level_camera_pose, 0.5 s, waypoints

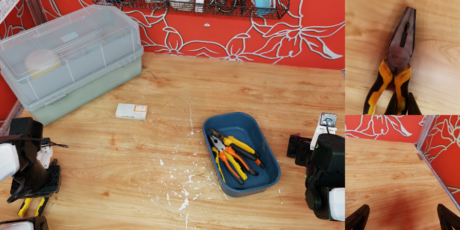R 398 625 418, 42 37 83, 91 -21 -36, 95. L -320 702 304, -7 99 10, 99 6 12, 15. Camera 724, 1 78 63, 100 -1 0
R600656354542537583591479464095 L420675326493599510599506512015

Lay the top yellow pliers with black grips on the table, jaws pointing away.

L420677328495599511599504512000
